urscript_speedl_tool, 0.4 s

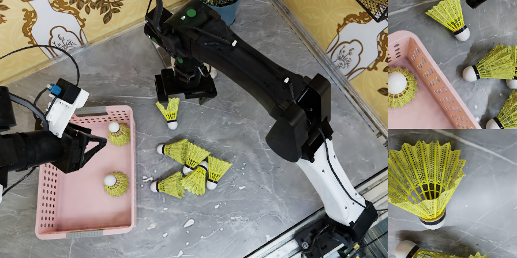R -23 645 291, -11 98 -18, 97 14 19, 83. L -198 553 172, 52 76 39, 81 -29 -50, 45. Camera 745, 0 95 33, 100 0 0

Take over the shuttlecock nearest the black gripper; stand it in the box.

speedl(in_tool([-0.002, 0.008, 0.033, -0.04, -0.02, 0.02]), a=5) # right
rq_move(24) # right
speedl(in_tool([0.000, 0.000, 0.000, 0.00, 0.00, 0.00]), a=5) # left
rq_move(127) # left
